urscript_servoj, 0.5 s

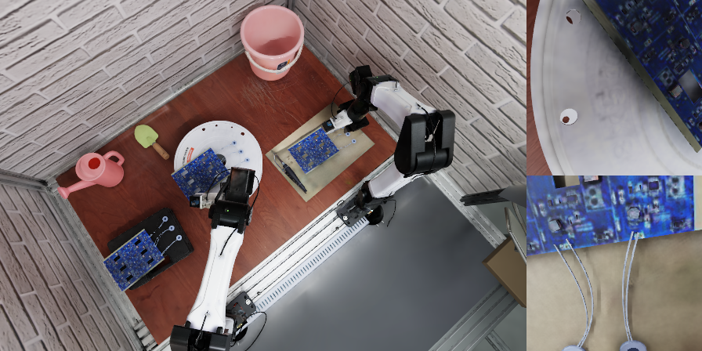R joints -30 97 62 -56 -6 -106, 255 -435 52, 2 9 -100, 97 -24 0, 35. L joints -48 100 82 -55 -17 -98, 296 50 144, 41 -2 -91, 72 -61 33, 48. Camera 145 41 918, 17 -14 -98, -63 -78 0
servoj([-0.5162, 1.6961, 1.0816, -0.9693, -0.0969, -1.8532]) # right
rq_move(154) # right
servoj([-0.8371, 1.7433, 1.4395, -0.9574, -0.3024, -1.7035]) # left
rq_move(117) # left

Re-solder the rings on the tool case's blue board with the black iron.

servoj([-1.0719, 1.8932, 1.5694, -0.8439, -0.5179, -1.5426]) # left
rq_move(116) # left
